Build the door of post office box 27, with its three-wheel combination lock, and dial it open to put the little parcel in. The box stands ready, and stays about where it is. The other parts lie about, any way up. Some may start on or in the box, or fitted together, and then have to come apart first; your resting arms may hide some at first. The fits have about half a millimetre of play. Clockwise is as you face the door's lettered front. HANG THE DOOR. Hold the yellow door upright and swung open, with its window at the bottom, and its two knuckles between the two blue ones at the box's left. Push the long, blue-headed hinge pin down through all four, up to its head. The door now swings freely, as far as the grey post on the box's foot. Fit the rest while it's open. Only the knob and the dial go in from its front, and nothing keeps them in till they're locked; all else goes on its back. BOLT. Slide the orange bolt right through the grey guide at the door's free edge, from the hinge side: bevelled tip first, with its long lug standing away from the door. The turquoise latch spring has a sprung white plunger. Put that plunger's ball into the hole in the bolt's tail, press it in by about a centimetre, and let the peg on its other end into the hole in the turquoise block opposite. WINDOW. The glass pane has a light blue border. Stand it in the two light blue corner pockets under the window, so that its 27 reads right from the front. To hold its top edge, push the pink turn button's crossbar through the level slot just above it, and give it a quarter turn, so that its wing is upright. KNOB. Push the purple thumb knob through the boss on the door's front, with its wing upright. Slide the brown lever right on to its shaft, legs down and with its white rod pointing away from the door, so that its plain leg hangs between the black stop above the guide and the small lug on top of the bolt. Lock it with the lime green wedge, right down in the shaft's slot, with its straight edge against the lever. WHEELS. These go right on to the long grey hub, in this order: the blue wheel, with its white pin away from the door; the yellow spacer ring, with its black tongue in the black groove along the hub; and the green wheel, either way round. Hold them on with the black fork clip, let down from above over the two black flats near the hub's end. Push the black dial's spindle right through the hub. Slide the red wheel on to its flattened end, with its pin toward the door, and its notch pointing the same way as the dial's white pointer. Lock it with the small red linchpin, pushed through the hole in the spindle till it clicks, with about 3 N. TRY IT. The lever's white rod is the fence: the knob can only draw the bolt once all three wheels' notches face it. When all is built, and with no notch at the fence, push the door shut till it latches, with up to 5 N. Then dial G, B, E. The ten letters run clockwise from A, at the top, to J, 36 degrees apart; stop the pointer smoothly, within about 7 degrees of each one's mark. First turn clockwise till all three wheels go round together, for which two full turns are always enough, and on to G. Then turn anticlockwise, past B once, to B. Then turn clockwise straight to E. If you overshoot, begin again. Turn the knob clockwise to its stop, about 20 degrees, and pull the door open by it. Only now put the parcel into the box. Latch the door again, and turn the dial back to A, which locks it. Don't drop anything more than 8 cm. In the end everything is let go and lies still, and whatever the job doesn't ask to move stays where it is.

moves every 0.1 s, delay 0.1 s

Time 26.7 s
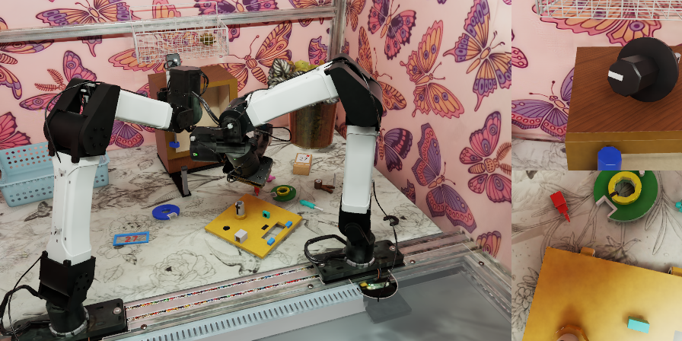C531 R500647486518580557591509459040 L444610537463511592593499538027

L500507511
L500506509
L499506509
L499507509
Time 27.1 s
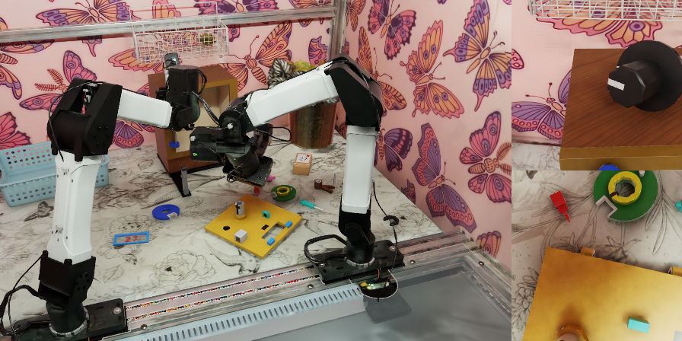C531 R500647486518580557591509459040 L443610540463511592593499537027

L500508509
L501508508
L502507506
L502506504
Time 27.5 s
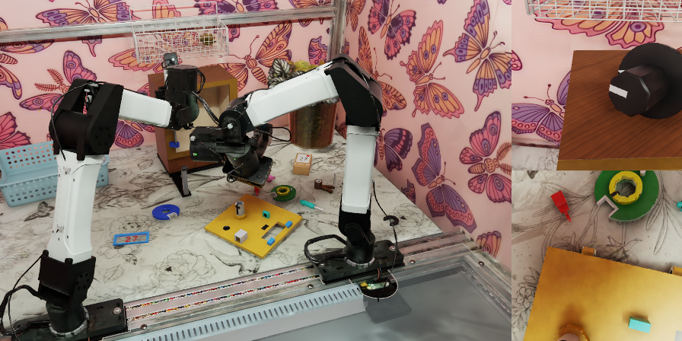C531 R500647486518580557591510459040 L442611542463512592593499537027

L502505503
L502505502
L501505502499501502495
L501504501499501501495
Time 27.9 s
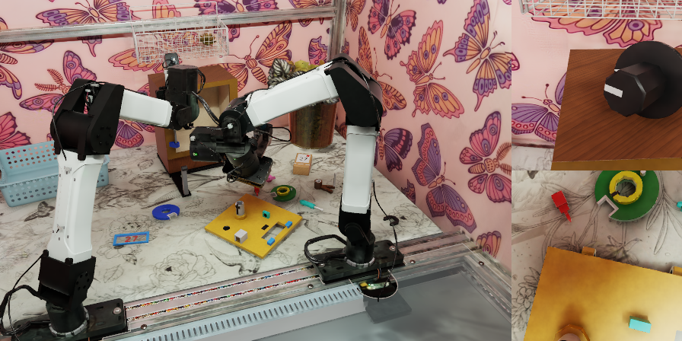C531 R500647486518580557591510459040 L443612542464512593593500536026

L500503500500500501492
L500501500501500500492
L500501500501500500492
L500501500501500500493
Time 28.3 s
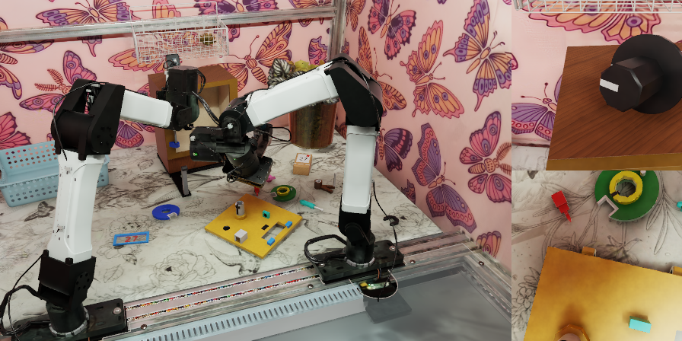C531 R500647486518580557591510459040 L443612543465512593593501536014

L500501499501500500494
L500501499500500500495
L500501499500500500495
L500501499500500500506
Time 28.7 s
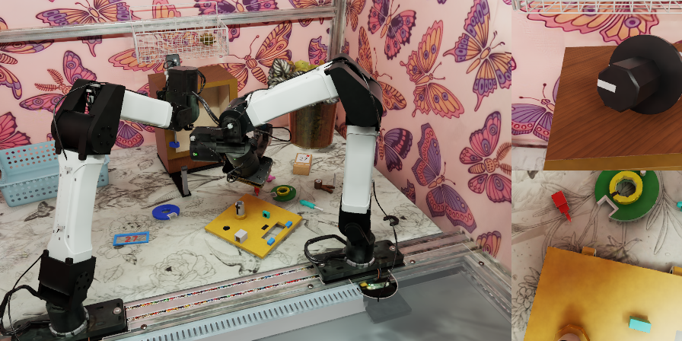C531 R500647486518580557591510459040 L443612543465512593594501535013

hold
hold
hold
hold
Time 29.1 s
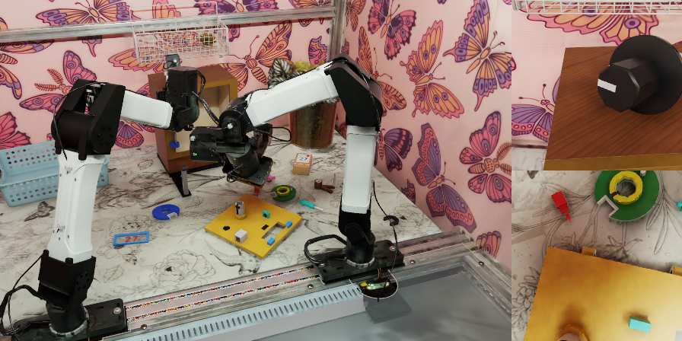C531 R500647486518580557591510459040 L443612543465512593594500535013

R499502499500501499500 L500499500
R497504499 L500496500
R495506499500502498500 L500494500
R494508499500502497500 L500491500
R492509499500503497500 L500489500
R493506499501502498500 L500489500
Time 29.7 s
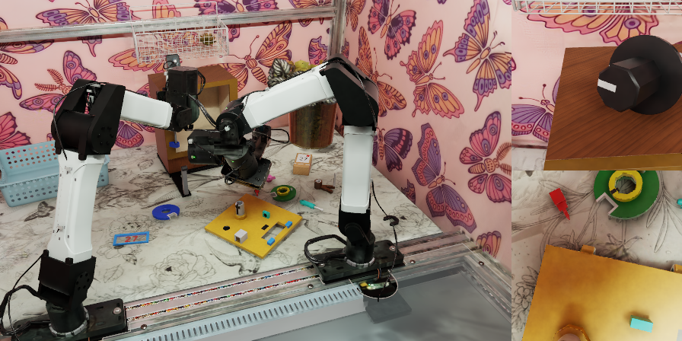C531 R499648486519580557590508458040 L443612543465512593594500535013

R493505499501502498500 L500486500
R494505499501502497500 L500484500
R493506499501503497500 L500482500
R495505499501502497500 L500481500
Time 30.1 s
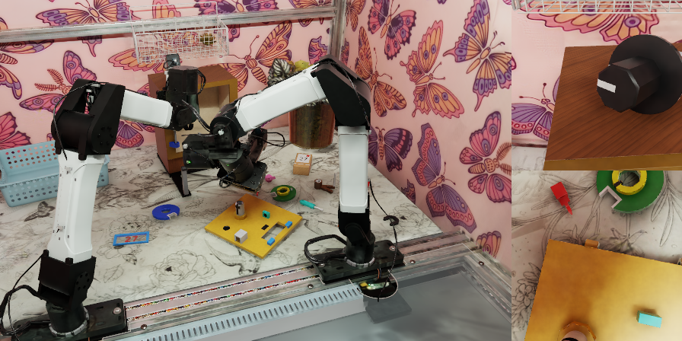C531 R497650486521580557590508457040 L443612543465513593594501535013

R497505499501502496500 L500479500
R497505499501502496500 L500477500
R495506499501503496500 L500474500502501499500
R497505499501502496500 L500474500503501499500
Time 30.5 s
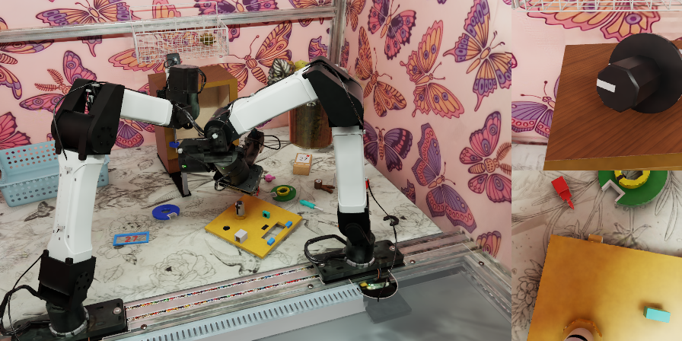C531 R495652485522579557589507455040 L443612543465514592593502536013

R497505499501502496500 L500471500503502499500
R498505499501502495500 L500469499504503499500
R496507499501502495500 L500466499504504499500
R497506499501502495500 L500466499504504499500
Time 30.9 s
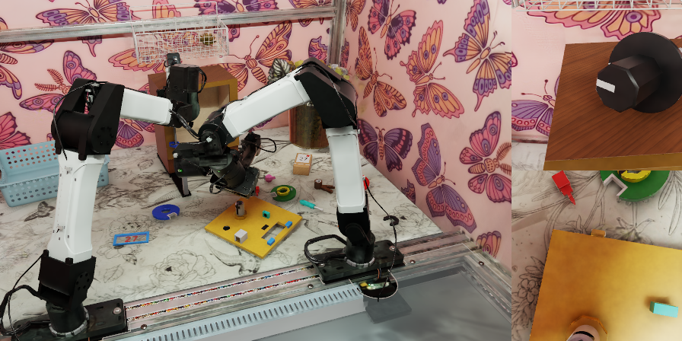C531 R493654485525579556588506453040 L443612543465515592593502536013

R498506499501502495500 L500464499504506499500
R498505499501502495500 L500461499505508499500
R497506499501502495500 L500459499505509499500
R498505499501502495500 L500459499506508499500
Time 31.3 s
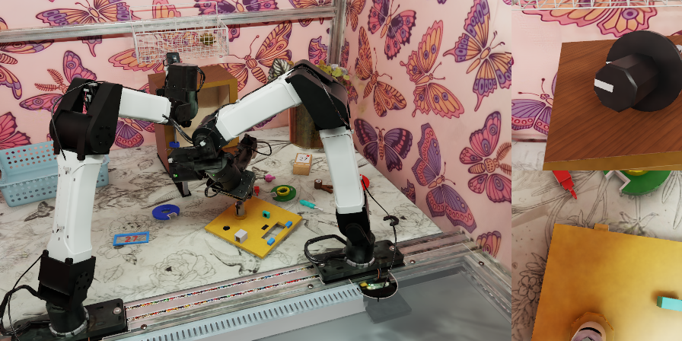C531 R492655485526579556588505452040 L443612543467517593594503533013

R498506499501502495500 L500456499507509499500
R498506498501502495500 L500454499508509499500
R500500500500500500500 L500500500500500500500
R500500500 L500500500500500500500
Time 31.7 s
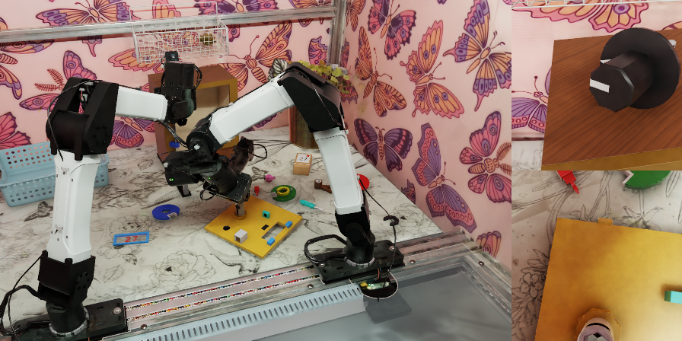C531 R490657485528578556587504451040 L443612543471519594596504529013

hold
hold
hold
R502500500
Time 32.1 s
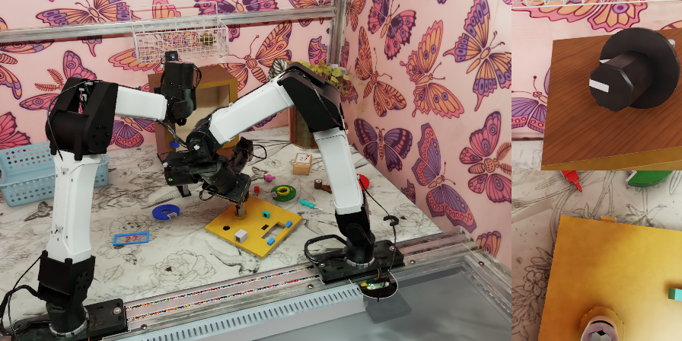C531 R490657485527578556587505451040 L443612543471519594596504528013

R502500500
R502499500
hold
hold
hold
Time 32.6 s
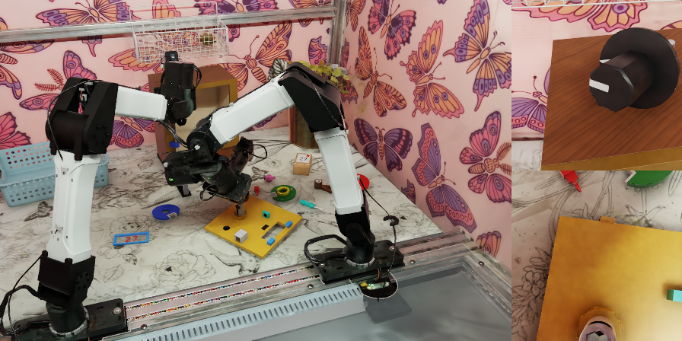C531 R490657485527578556587505452040 L443612543471519594596504528013

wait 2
L501498500502499500509
L502498499503498500500
L502499499505496500500
L499499499507494499500
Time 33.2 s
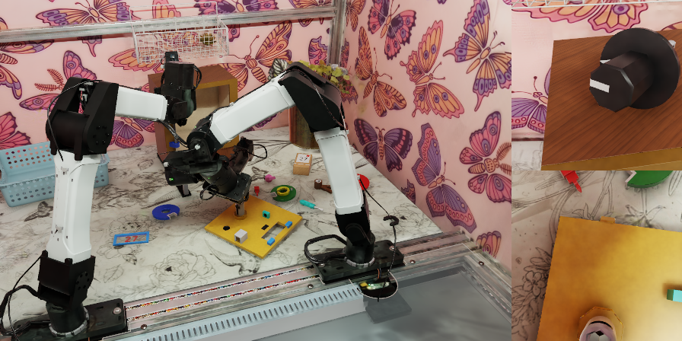C531 R490657485527578556587505452040 L443612543470518594595503530013

L499499499507494499500
L499499498506494500500
L499499498504496500500
L499499498503497500500
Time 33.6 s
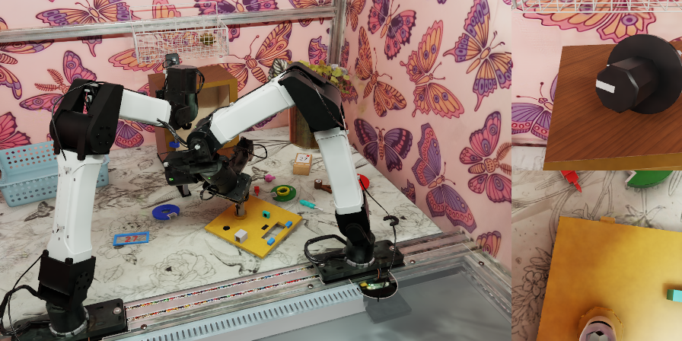C531 R490657485527578556587505452040 L443612543466512593594501534013

L499497499
L499495499502499499500
L499493499503499499500
L499490498504499498500
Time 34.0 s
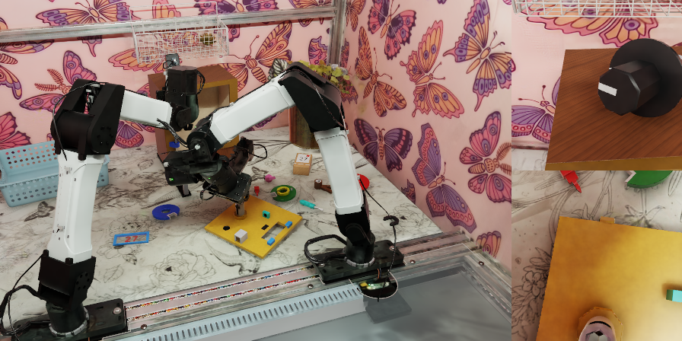C531 R490657485527578556587505452040 L443612543465511593594500535013

L499488498504499498500
L499486498505499498500
L499484498505499497500
L499483498505499497500
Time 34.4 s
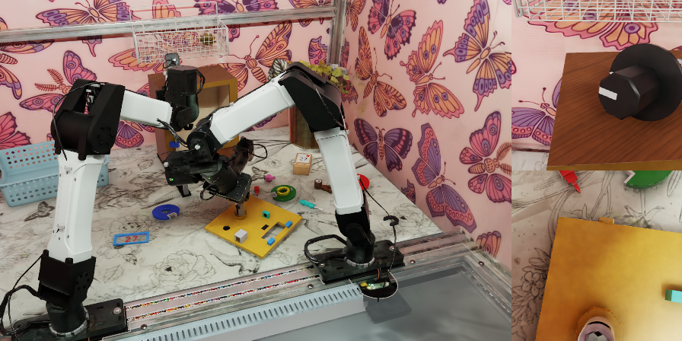C531 R490656485527578556587504452040 L443611543465510593594500535013

L499481498505499497500
L499478498505499497500
L499477498506499497500
L499474498506499497500
L499471498506499497500
L499469498506499496500
L498467498506499496500
L499465497506499496500
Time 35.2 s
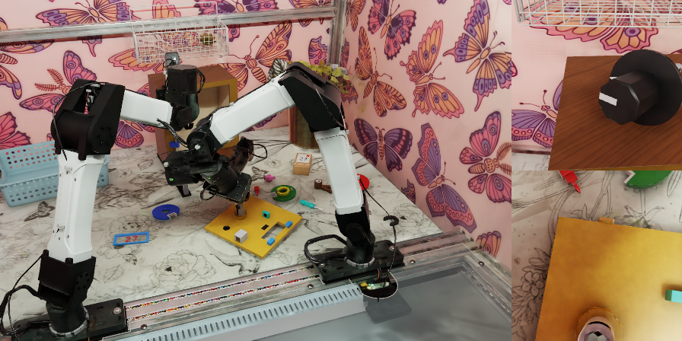C531 R490656485527578556587504452040 L443610543465510593593500536013

L499465497506499496500
L499462497506499496500
L498461497507500496500
L498462497506500496500
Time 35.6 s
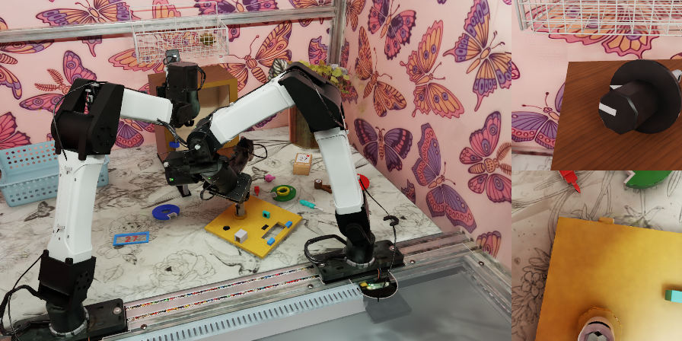C531 R490656485527578556587504452040 L443609543464510593593500537013

L498462497506502496500
L498460497506504496500
L498461496506505497500
L500459496506508497500
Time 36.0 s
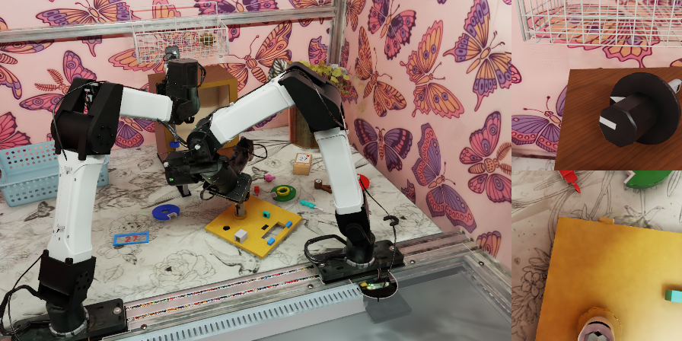C531 R490656485527578556587504452040 L443607543464509593593500537013

L500458496505511497500
L500460496505512498500
L501462495504513498500
L501459495505513498500
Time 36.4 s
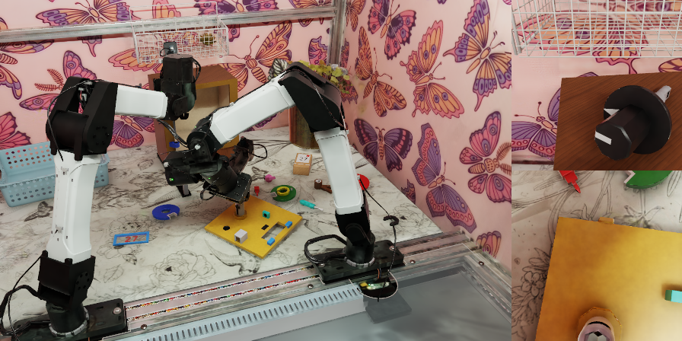C531 R490656485527578556587504452040 L443604544471511595596501529013

L500457494506513497500
L500455494507514497500
L500452494508515497500
L500451494509514497500
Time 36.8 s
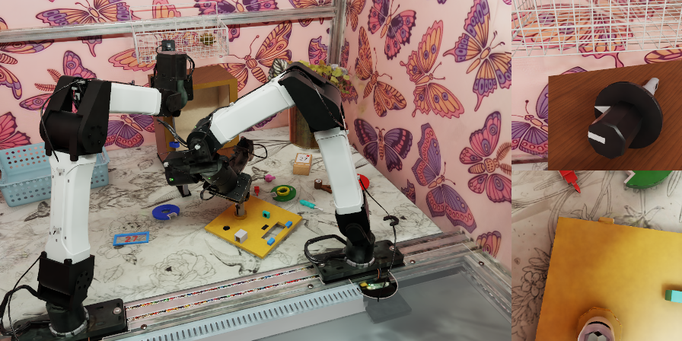C531 R490656485527578556587504452040 L443604544479515597598502521013

L501448494510514497500
L501445494510515497500
L500444494511513497500
L501441494512515497500
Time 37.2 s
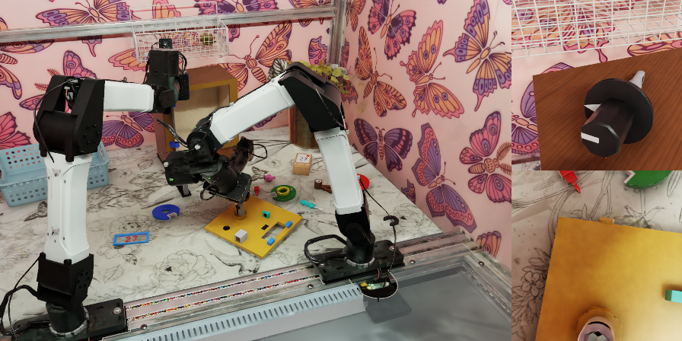C531 R490656485527578556587504452040 L444604544490520598600503509013

L500438494512515497500
L500438494513513496500
L501435494514513496500
L500432494514513496500
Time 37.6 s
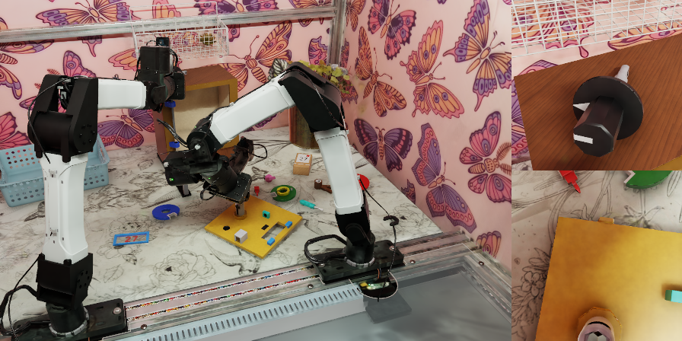C531 R490656485527578556587504452040 L444604544500522597600503499013

L500431493514512496500
L500428493515512496500
L500428493516509496500
L500428493517506496500
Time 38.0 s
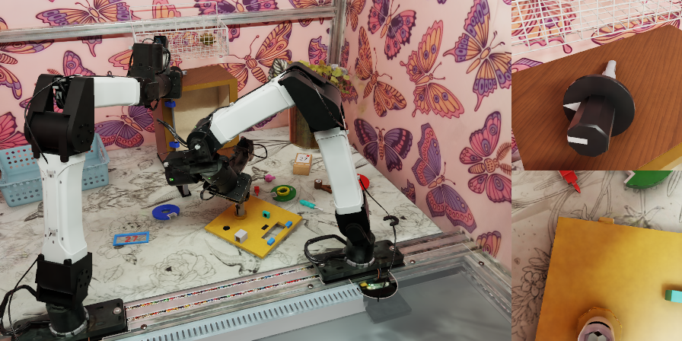C531 R490656485527578556587504452040 L444604544510526596599502490013

L499428493518504496500
L499428493518503496500
L499428493519503496500
L499428493519502496500
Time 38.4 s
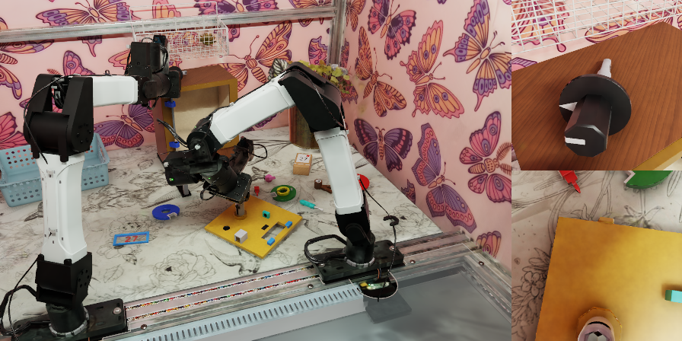C531 R490656485527578556587504452040 L444604544513527595599502486013

L499426493518505495500
L498427494518504495500
L498436494516504495500
L499477496505504498500
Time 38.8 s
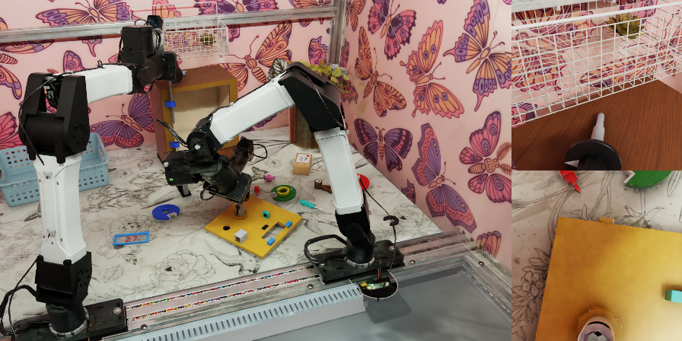C531 R490656485527578556587504452040 L444584543517510598598500483013

L501520504493505501500
L503540509487505503500
L504548510484503503500
L504549511483502503500
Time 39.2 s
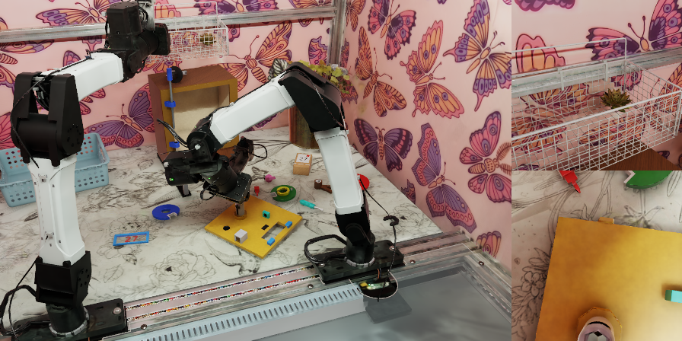C531 R490656485527578556587504452040 L443568541522495598598501478012

L504552511481501503500
L504555512480501503500
L503559513480500503500
L503564514479500504500
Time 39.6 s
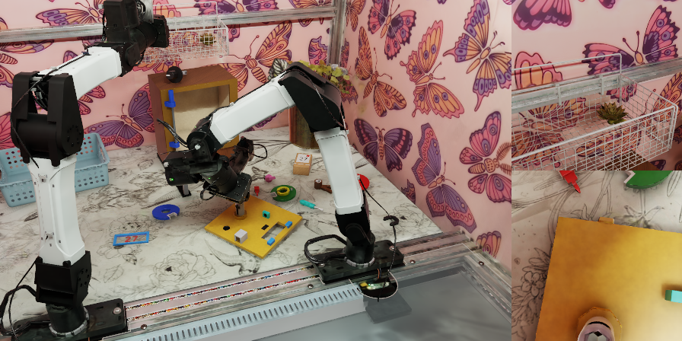C531 R490656485527578556587504452040 L443563540523493597597501477012

L503567515479500504500
L503567515479500503500
L503566515480500503500
L503566515480499503500
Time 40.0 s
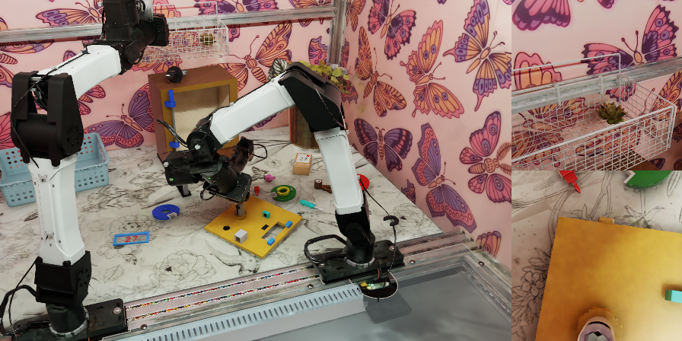C531 R490656485527578556587504452040 L443563539523494597597501477012

L503566516480499503500
L503564515481499503500
L502557512483499502500
L501542506487499502500
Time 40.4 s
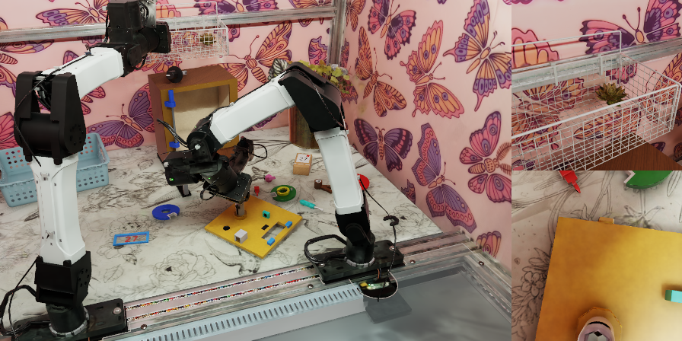C531 R490656485527578556587504452040 L444572542523503597597501477012

L500522501493500501500
L499504499
L499497499
L499496499
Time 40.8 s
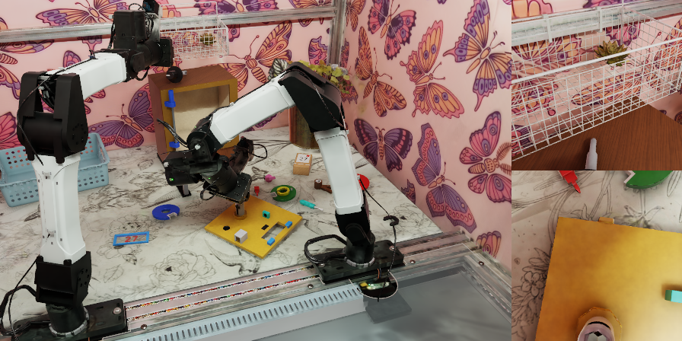C531 R490656485527578556587504452040 L444581543523513596597500477012

L499496499
L499496499
L500496499
L499496499
L499496499
L499495499
L499495499
L500495499
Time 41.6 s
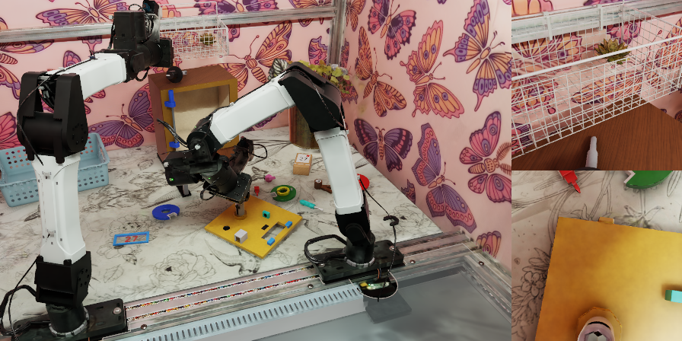C531 R490656485527578556587504452040 L444581543523513596597500477012

L500494499
L500495499
L500495499
L500496499
L500496499
L500497499
L501500498501498499514
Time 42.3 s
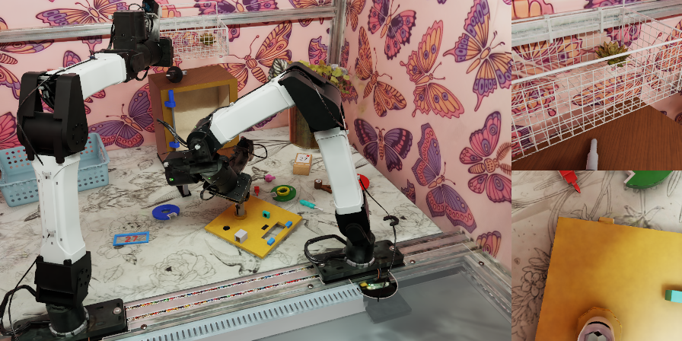C531 R490656485527578556587504452040 L444581543523512597597500477012

L503504497500496499514
L504514495500492499508
L503521494500489500500
L506530491500485500500
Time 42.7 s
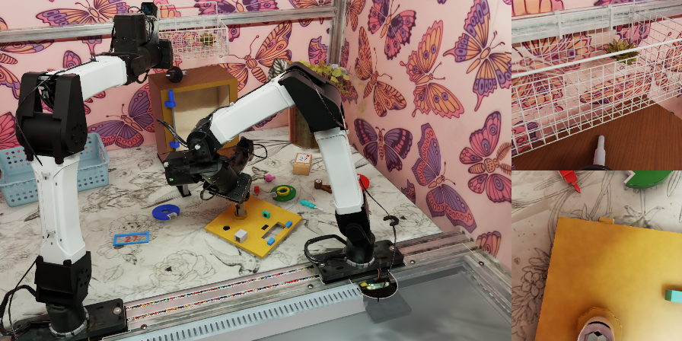C531 R490656485527578556587504452040 L443584542517513598599500483025

L505534489501481499500
L502536488502478499500
L499535488503476499500
L496530489504476499500
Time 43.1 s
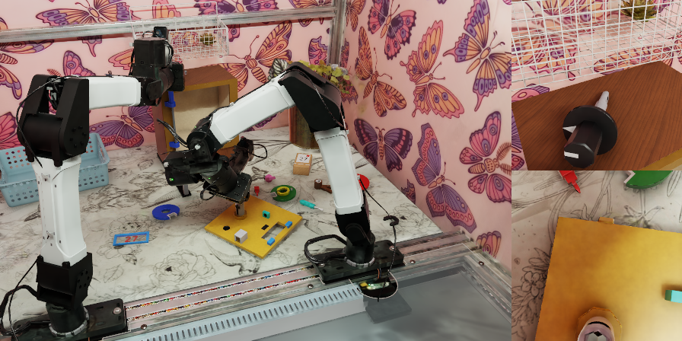C531 R490656485527578556587504452040 L446597539503515599600501497025

L494528490504476498500
L494521494503482499500
L495526499501485499500
L497532503499487500500
